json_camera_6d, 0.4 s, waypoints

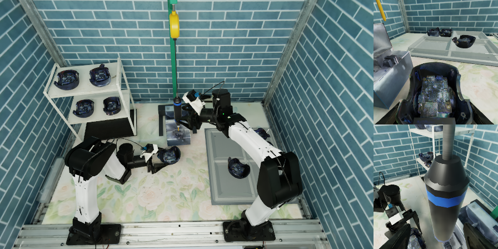R -21 -43 808, -90 -7 43, 34 -71 61, 70. L -105 155 931, 95 -11 30, 27 77 -58, 76. Camera 896, 1 -62 -78
{"right": {"position": [-0.021, -0.043, 0.808], "rotation": [-0.265, -0.696, -0.667, 0.343, -0.715, 0.609], "gripper": 0.070}, "left": {"position": [-0.105, 0.155, 0.931], "rotation": [0.165, -0.630, -0.759, 0.275, 0.768, -0.578], "gripper": 0.076}}

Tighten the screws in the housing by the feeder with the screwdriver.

{"right": {"position": [-0.039, -0.061, 0.811], "rotation": [-0.246, -0.681, -0.690, 0.360, -0.725, 0.588], "gripper": 0.057}, "left": {"position": [-0.092, 0.178, 0.949], "rotation": [0.187, -0.652, -0.734, 0.199, 0.757, -0.622], "gripper": 0.064}}
